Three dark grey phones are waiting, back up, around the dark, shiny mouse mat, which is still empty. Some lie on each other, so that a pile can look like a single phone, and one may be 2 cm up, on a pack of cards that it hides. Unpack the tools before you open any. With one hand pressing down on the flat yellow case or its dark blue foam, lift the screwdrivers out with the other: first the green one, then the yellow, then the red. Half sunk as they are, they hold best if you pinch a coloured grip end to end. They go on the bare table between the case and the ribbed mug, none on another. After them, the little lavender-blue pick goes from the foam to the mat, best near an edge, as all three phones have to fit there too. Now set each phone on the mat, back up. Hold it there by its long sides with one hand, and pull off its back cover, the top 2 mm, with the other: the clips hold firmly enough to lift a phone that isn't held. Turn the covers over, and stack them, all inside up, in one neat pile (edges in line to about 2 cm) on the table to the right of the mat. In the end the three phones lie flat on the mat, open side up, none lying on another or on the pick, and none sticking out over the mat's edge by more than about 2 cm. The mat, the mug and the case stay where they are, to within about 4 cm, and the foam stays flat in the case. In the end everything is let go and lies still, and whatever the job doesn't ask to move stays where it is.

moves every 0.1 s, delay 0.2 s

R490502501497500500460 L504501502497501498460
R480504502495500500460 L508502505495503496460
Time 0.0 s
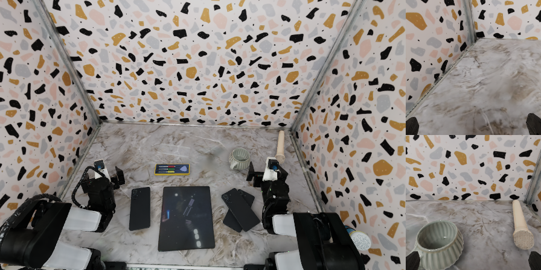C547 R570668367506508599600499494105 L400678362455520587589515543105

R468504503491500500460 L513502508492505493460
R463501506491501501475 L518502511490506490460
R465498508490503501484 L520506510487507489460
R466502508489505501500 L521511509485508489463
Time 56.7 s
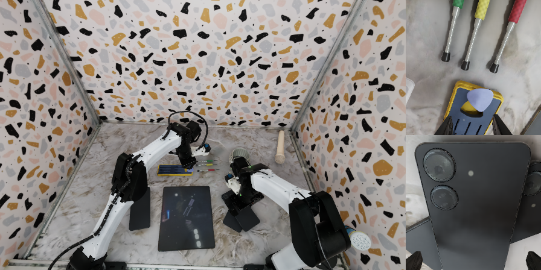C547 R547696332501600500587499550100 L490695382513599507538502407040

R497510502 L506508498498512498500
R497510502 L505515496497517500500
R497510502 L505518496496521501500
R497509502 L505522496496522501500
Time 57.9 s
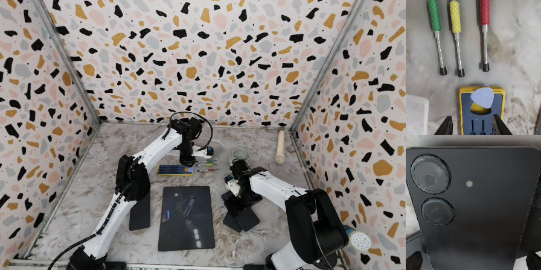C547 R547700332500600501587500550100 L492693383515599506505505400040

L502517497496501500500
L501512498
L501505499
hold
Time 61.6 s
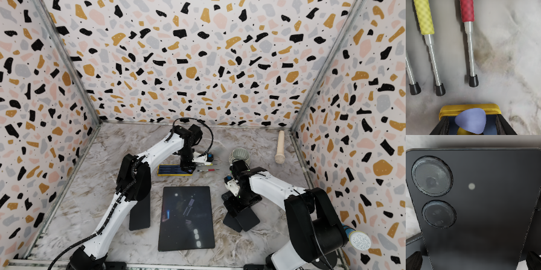C547 R546700332499600500587500550100 L493702380515599500502499400046

L499506501
L499506501
L499506501
R500500500501500500461 L499506501500500502476
R500500500500500500461 L499506501500500502476
R500500500500500500479 L499506502500500502486
R501500500500500500482 L499506502500499501495
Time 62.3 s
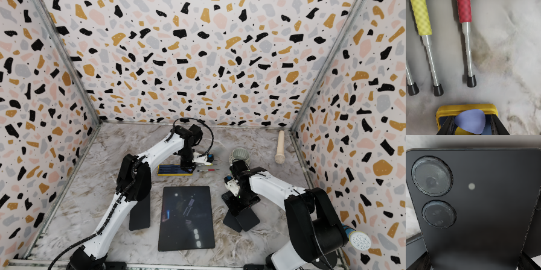C547 R546700332499600501587500550081 L493702379515599499502499400032

R500500500500500500481 L499505502500499501495
R500500500500500500481 L499505502499499501495
L499503501500500501505
L500501500
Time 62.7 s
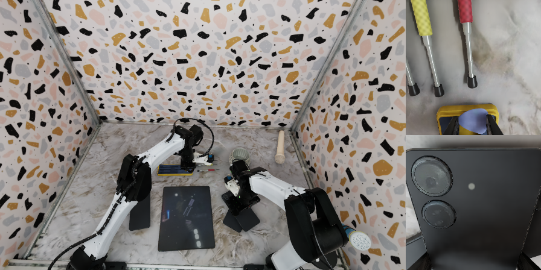C547 R546700332499600501587500550080 L493702380514599500502500400028

L499495498
L499490498
L498486497500500499500
L498483495
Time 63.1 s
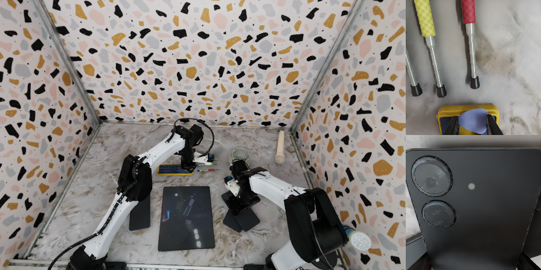C547 R546700332499600501587500550080 L493702380513599501502500400028

L498480494
L498478493
L498477493
L497474492
L497471491
L497470491
L497470491
L497471491
L497470492
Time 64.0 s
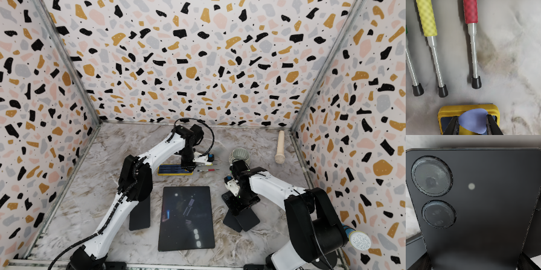C547 R546700332499600501587500550080 L493702380513599501502500400028

L498470493501500497500
L498470493501500497500
L500471495501500497500
L503475499502500496500
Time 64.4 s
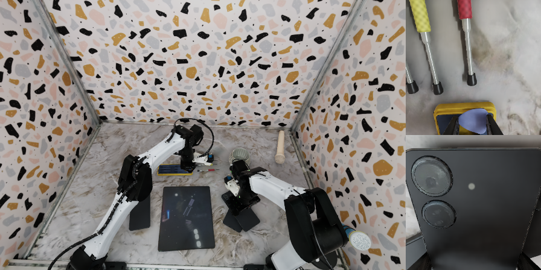C547 R546700332499600501587500550080 L492701379512599499502499400028

L503484501502500496500
L504493501501500497500
L503499501
L502503501
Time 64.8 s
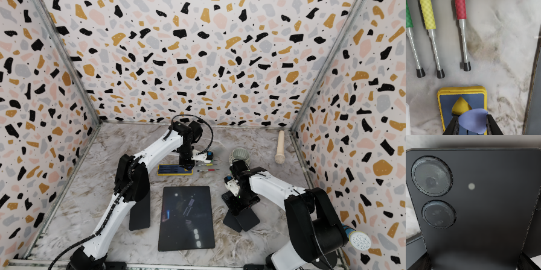C547 R546700332499600501587500550080 L492694378514599500502500400028

L502504501
L501504501
L501504501
L500504501
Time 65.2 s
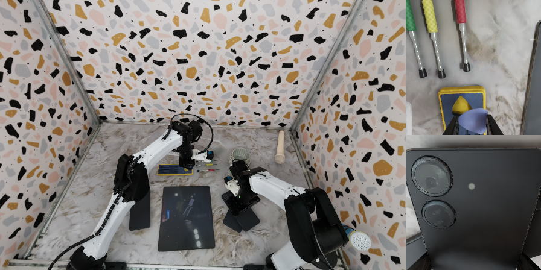C547 R546700332499600501587500550080 L492693378515599500502500400028

L500504500
L499504500
L499503499
L499503499
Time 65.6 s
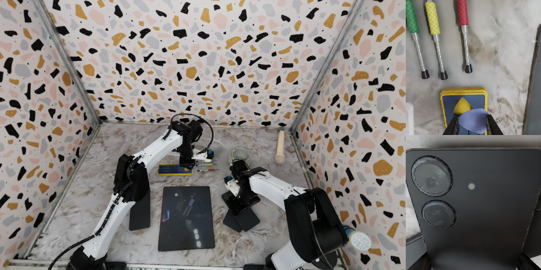C547 R546700332499600501587500550080 L493693378516599501502501400028

R500498500 L495504495499497501500
R500496500 L491503490499493501500
R500492500 L484499482500486501500
R500487501 L481488482504480499500
R500480501 L480481483507476498500
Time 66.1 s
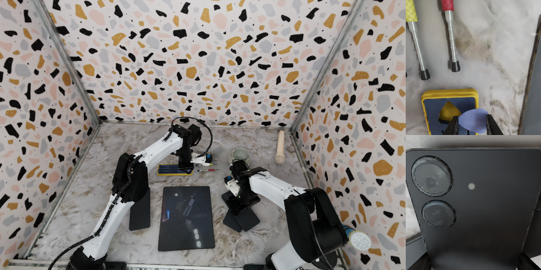C547 R546700332500600500587500550080 L490699374512599496506495400028

R499474502 L481482487508474499500
R491473503502503501490 L480488487507472500500
R484474503502505501490 L477494485506471501500
R471482504502511501490 L477496485505473502500
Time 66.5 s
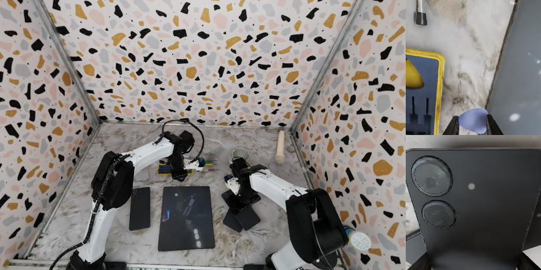C547 R546697333500600500587500550080 L482696364512599498527495404028

R462489505501514501490 L480494488505476502500
R460495505500517500490 L484493493506479501500
R459499507500520500490 L484495493505481502500
R458499507500521500490 L483497492504482502500
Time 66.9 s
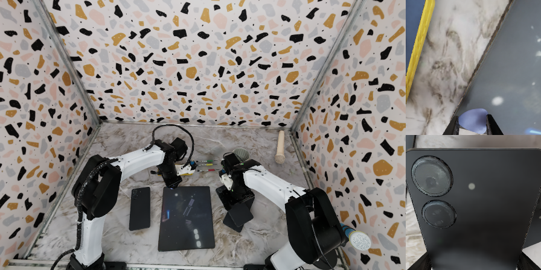C547 R537692335499600502590500544080 L474697356509600500550496413028

R458498508501521501490 L484498492504483502500
R458498509501521501490 L488501496504487502500
R462498508501520501490 L492503501504491502500
R467498507501518501490 L495504505504494501500
